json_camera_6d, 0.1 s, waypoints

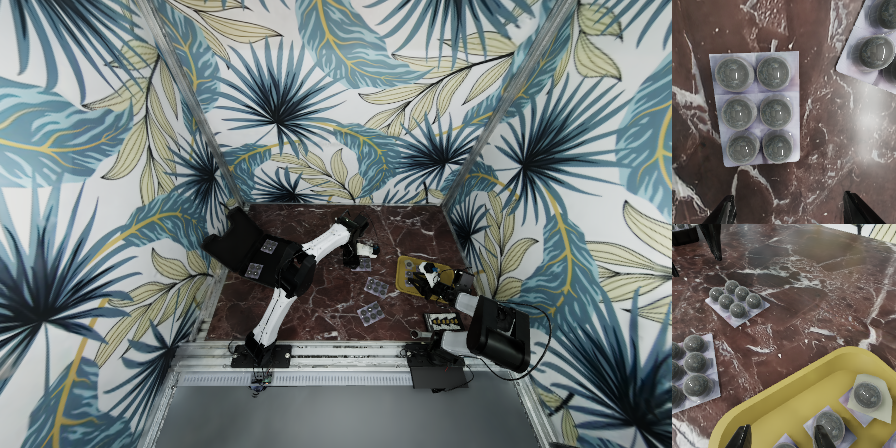R 322 222 888, -65 -24 72, 71 -54 46, 34. L 76 163 933, 18 64 74, -4 76 -65, 61. Camera 900, 2 -62 -78
{"right": {"position": [0.322, 0.222, 0.888], "rotation": [-0.275, -0.809, -0.520, 0.706, -0.537, 0.462], "gripper": 0.034}, "left": {"position": [0.076, 0.163, 0.933], "rotation": [0.982, -0.091, -0.164, -0.038, 0.761, -0.648], "gripper": 0.061}}

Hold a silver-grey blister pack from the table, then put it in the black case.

{"right": {"position": [0.322, 0.223, 0.888], "rotation": [-0.273, -0.813, -0.514, 0.707, -0.532, 0.466], "gripper": 0.034}, "left": {"position": [0.089, 0.157, 0.937], "rotation": [0.976, -0.105, -0.189, -0.039, 0.774, -0.632], "gripper": 0.062}}
